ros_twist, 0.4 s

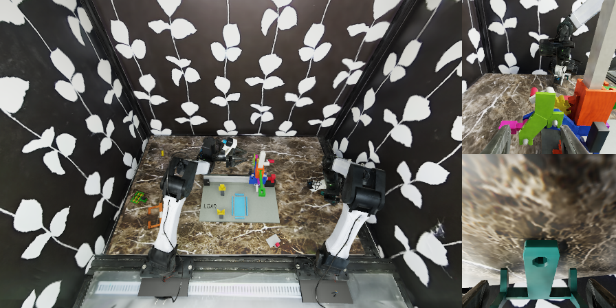R 319 -467 22, -18 -44 -88, 92 -39 0, 90. L 455 -7 159, -2 -100 0, -100 2 5, 46. Camera -124 59 883, 63 0 -77, 1 -100 1

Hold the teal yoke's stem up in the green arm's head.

right_twist: {linear: {x: -0.001, y: -0.001, z: -0.001}, angular: {x: 0.00, y: 0.00, z: 0.00}}
right_gripper: {position: 0.048}
left_twist: {linear: {x: 0.000, y: 0.000, z: 0.000}, angular: {x: 0.00, y: 0.00, z: 0.00}}
left_gripper: {position: 0.047}
